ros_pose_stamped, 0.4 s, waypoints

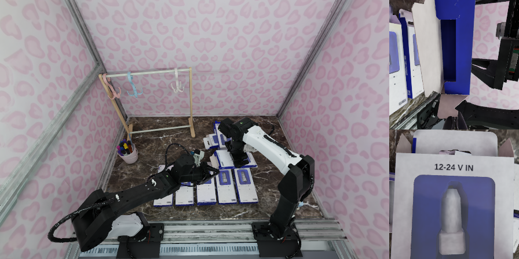R 283 -141 173, 4 -12 -99, -97 -22 -1, 89. L 199 -36 199, 24 -91 -35, 3 -35 94, 0. Camera -119 65 876, 64 -1 -77, -1 -100 0
right_pose: {position: {x: 0.2831, y: -0.1406, z: 0.1733}, orientation: {x: 0.780, y: -0.623, z: 0.054, w: 0.034}}
right_gripper: {position: 0.0893}
left_pose: {position: {x: 0.1986, y: -0.0356, z: 0.1991}, orientation: {x: 0.816, y: 0.082, z: 0.092, w: 0.564}}
left_gripper: {position: 0.0000}

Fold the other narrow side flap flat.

right_pose: {position: {x: 0.2721, y: -0.1211, z: 0.1723}, orientation: {x: 0.798, y: -0.599, z: 0.055, w: 0.032}}
right_gripper: {position: 0.0873}
left_pose: {position: {x: 0.2126, y: -0.0247, z: 0.1954}, orientation: {x: 0.819, y: 0.112, z: 0.092, w: 0.555}}
